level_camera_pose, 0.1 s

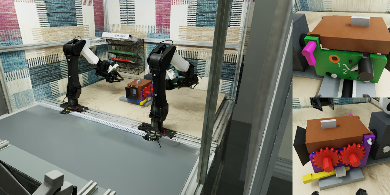R 107 405 1232, -69 28 67, 70 0 72, 44. L -189 439 1436, 90 24 -35, -37 2 -93, 41. Camera 576, 0 37 93, 100 0 0
R527601558431528567570500572044 L453610609590524465463502407041

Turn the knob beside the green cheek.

R527601558431528567570500572045 L453610609590524464463499407041
